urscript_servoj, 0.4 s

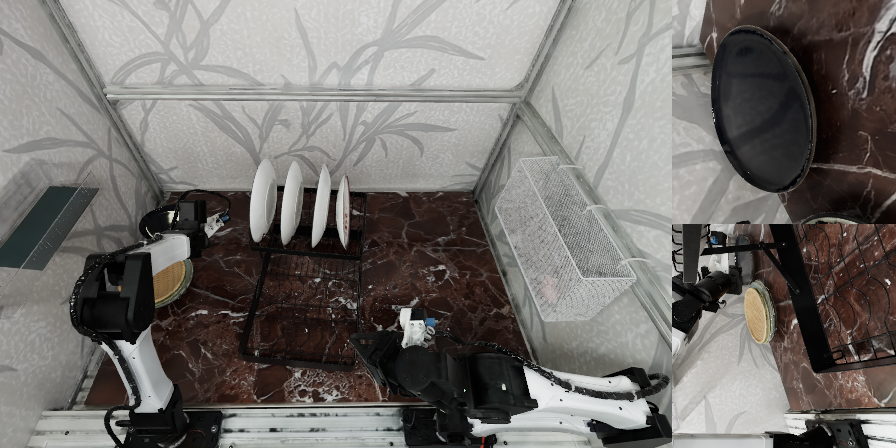R joints 84 34 43 -43 29 108, 104 -95 254, 56 67 -49, -32 -37 -87, 28. L joints 0 112 70 -5 -28 60, 492 379 93, 60 46 -65, -48 -44 -76, 27. Camera -114 -41 887, 63 -2 -78, -1 -100 1
servoj([1.4691, 0.5991, 0.7514, -0.7425, 0.5112, 1.8921]) # right
rq_move(180) # right
servoj([0.0019, 1.9549, 1.2170, -0.0919, -0.4847, 1.0466]) # left
rq_move(183) # left

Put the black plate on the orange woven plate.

rq_move(178) # right
servoj([-0.0050, 2.0383, 1.2974, -0.1238, -0.5544, 1.0047]) # left
rq_move(180) # left
